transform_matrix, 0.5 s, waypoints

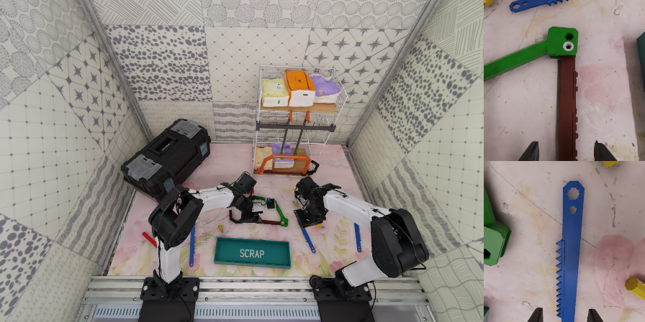R 229 -213 55, 0 1 -100, 25 -97 0, 35. L 260 -25 51, -7 -60 -80, -100 8 3, 44. Camera -119 62 894, 63 -1 -78, 0 -100 1
right matrix: 0.968 0.251 0.004 0.229 0.251 -0.968 0.006 -0.213 0.005 -0.004 -1.000 0.055; gripper: 0.035
left matrix: -0.048 -0.996 -0.070 0.260 -0.794 0.081 -0.602 -0.025 0.605 0.027 -0.795 0.051; gripper: 0.044

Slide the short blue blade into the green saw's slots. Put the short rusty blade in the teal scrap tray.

right matrix: 0.968 0.251 0.002 0.229 0.251 -0.968 0.005 -0.213 0.003 -0.004 -1.000 0.055; gripper: 0.036
left matrix: -0.071 -0.995 -0.074 0.259 -0.769 0.102 -0.631 -0.034 0.635 0.012 -0.772 0.060
